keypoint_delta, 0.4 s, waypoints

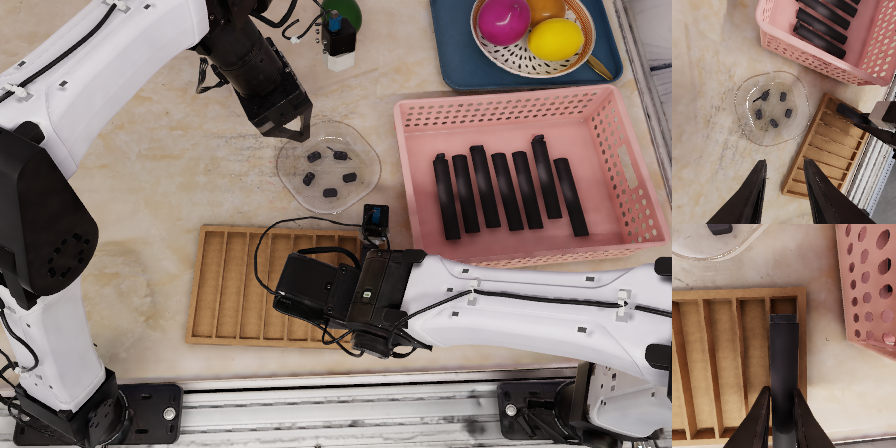R 52 667 152, 3 95 31, 100 -1 -7, 20. L -44 553 348, 38 92 -7, 40 -23 -89, 33. Camera 710, 1 93 36, 100 -1 0

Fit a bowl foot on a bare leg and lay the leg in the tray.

R499499501518498500478499502 L500500500498501504502499496
